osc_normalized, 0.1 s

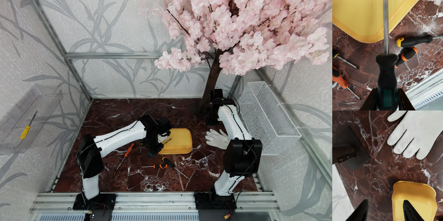R 387 -308 178, 32 1 -95, -95 6 -32, 49. L 219 9 133, -3 -1 -100, -72 -69 2, 30. Camera -125 -60 888, 64 0 -77, 0 -100 0

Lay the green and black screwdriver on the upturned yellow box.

[0.000, 0.000, 0.000, 0.000, 0.000, 0.000, -0.06, 0.048, -0.017, -0.004, 0.000, -0.021, 0.113, 1.00]
